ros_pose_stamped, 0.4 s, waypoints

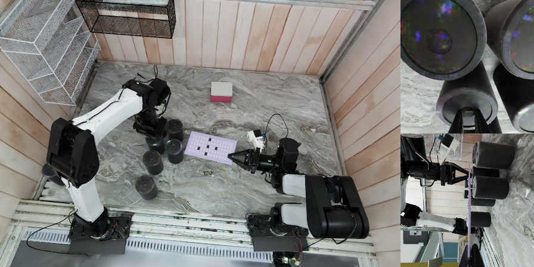R 210 -146 125, 25 96 -9, 7 -11 -99, 1. L 303 132 107, -2 0 -100, -29 -96 0, 13. Camera -120 -24 871, 49 -2 -87, -2 -100 1
right_pose: {position: {x: 0.2098, y: -0.1460, z: 0.1245}, orientation: {x: -0.735, y: 0.058, z: -0.120, w: 0.665}}
right_gripper: {position: 0.0007}
left_pose: {position: {x: 0.3028, y: 0.1317, z: 0.1067}, orientation: {x: -0.989, y: 0.148, z: 0.010, w: 0.001}}
left_gripper: {position: 0.0126}

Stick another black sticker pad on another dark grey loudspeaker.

right_pose: {position: {x: 0.2096, y: -0.1459, z: 0.1246}, orientation: {x: -0.734, y: 0.057, z: -0.120, w: 0.666}}
right_gripper: {position: 0.0000}
left_pose: {position: {x: 0.3030, y: 0.1317, z: 0.1243}, orientation: {x: -0.989, y: 0.148, z: 0.009, w: 0.002}}
left_gripper: {position: 0.0000}
